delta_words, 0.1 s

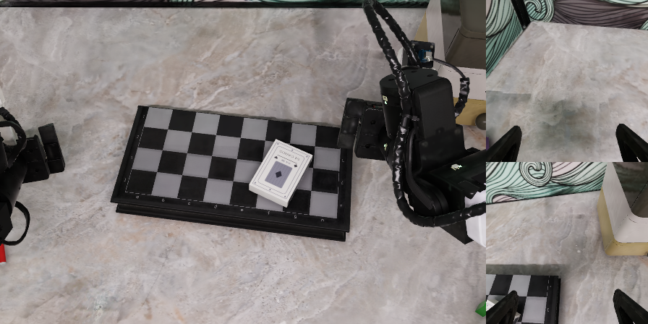R 192 580 408, 3 59 81, 99 7 -9, 92. L -342 646 416, -19 50 84, 98 2 20, 92. Camera 731, -1 87 50, 100 1 0

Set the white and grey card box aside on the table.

R left 27 down 17 near 14 tipnear 15 cw 7 tipleft 3
